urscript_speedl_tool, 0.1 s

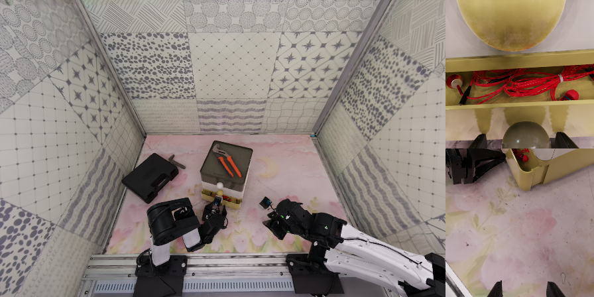R 180 745 238, -44 81 38, 66 1 75, 36. L -25 857 344, 24 42 88, 95 7 -29, 55. Camera 878, 0 77 64, 100 0 0

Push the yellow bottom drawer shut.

speedl(in_tool([0.000, 0.000, 0.000, 0.00, 0.00, 0.00]), a=5) # right
rq_move(154) # right
speedl(in_tool([0.011, -0.001, 0.020, -0.03, 0.03, -0.01]), a=5) # left
rq_move(103) # left
